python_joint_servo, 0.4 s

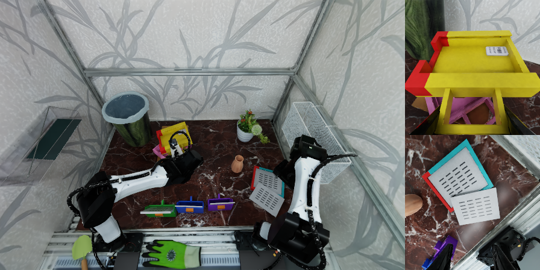R joints -26 74 76 -86 0 27, 191 -400 214, 10 -5 -99, -81 -59 -5, 45. L joints -54 100 69 -19 -59 -55, 356 59 192, 88 24 -40, 32 -94 14, 64. Camera -116 -58 893, 64 -1 -77, -1 -100 0
right.servo_j([-0.459, 1.283, 1.325, -1.500, 0.003, 0.478])
right.gripper.move(0.045)
left.servo_j([-0.939, 1.740, 1.203, -0.339, -1.026, -0.955])
left.gripper.move(0.064)

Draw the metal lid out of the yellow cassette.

right.gripper.move(0.044)
left.servo_j([-0.956, 1.809, 1.217, -0.472, -1.099, -1.021])
left.gripper.move(0.050)
